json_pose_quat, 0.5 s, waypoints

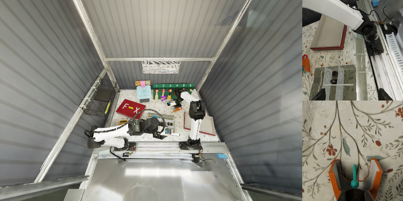R 396 -222 57, -2 12 -99, 99 16 0, 20. L 51 -50 271, 7 -81 -58, -94 15 -32, 62. Camera -147 49 897, 61 1 -79, -1 -100 -2
{"right": {"position": [0.396, -0.222, 0.057], "rotation": [0.048, -0.645, -0.762, -0.041], "gripper": 0.020}, "left": {"position": [0.051, -0.050, 0.271], "rotation": [0.237, 0.522, -0.719, 0.392], "gripper": 0.062}}

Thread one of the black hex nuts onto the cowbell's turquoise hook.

{"right": {"position": [0.397, -0.219, 0.048], "rotation": [0.057, -0.645, -0.761, -0.045], "gripper": 0.000}}
